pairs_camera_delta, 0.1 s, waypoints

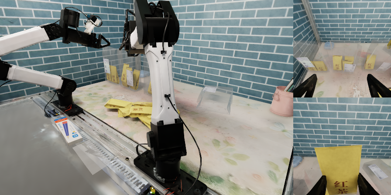R 57 -249 861, 67 -19 72, 74 23 -63, 52. L -226 -281 894, 65 -3 76, 74 26 -63, 88. Camera 377, 0 -92 -39

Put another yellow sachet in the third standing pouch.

R: position x=+6 y=+5 z=-5 rotation rx=+2.1 ry=+1.1 rz=+1.4 grip=-13 | L: position x=+0 y=+1 z=+0 rotation rx=+0.0 ry=-0.1 rz=+0.0 grip=+1
